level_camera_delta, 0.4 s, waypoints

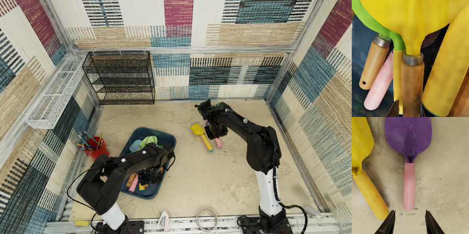R 212 797 530, 27 95 16, 94 -29 18, 42. L -152 837 299, -34 93 -9, 91 36 21, 31. Camera 876, -1 77 64, 100 1 0

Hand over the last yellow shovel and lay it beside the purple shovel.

R494473500499500511501 L500499500500499499469
